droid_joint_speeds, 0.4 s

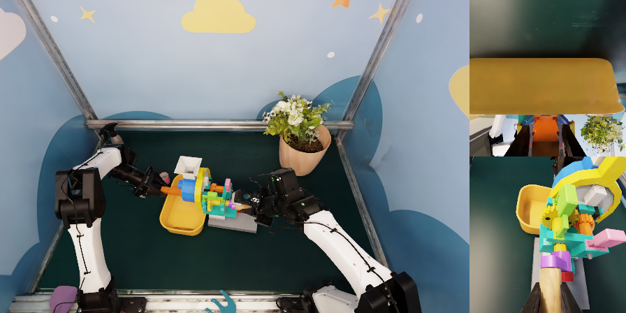R joints 23 68 50 -30 -34 -52, 256 -96 185, 29 72 -63, 95 -15 26, 21. L joints 4 129 98 -78 54 -67, 379 200 88, -13 -81 -57, 99 -16 0, 34. Camera -117 -63 898, 63 0 -77, 0 -100 0

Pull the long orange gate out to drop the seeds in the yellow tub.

[0.00, 0.00, 0.00, 0.00, 0.00, 0.00, 1.00, 0.15, -0.01, 0.13, -0.19, -0.03, 0.27, 0.65]
